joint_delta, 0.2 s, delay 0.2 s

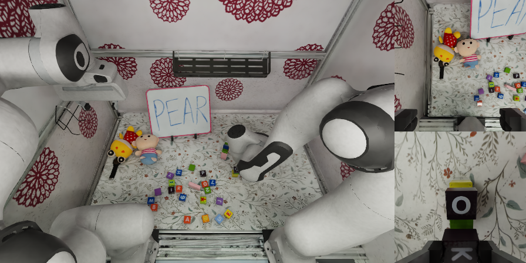R joints 13 4 12 -158 -35 150 14, 317 -173 83, -1 -30 -95, 100 -3 0, 30. L joints 4 -40 5 -136 3 96 52, 331 374 466, 0 0 -100, 1 -100 0, 78. Camera -125 62 888, 64 -1 -77, 0 -100 0

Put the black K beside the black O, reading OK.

R496520497506475510518489
